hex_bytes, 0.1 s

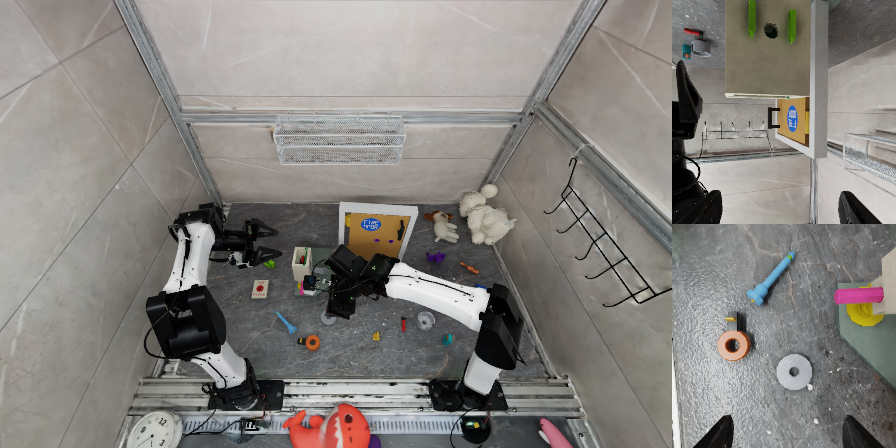R -12 740 326, -46 88 6, 10 -2 99, 66. L -170 630 457, 87 42 24, -26 -1 97, 69. Camera 901, 0 77 64, 100 0 0

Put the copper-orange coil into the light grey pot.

7F678486080674A7F64C7800800800800800800430
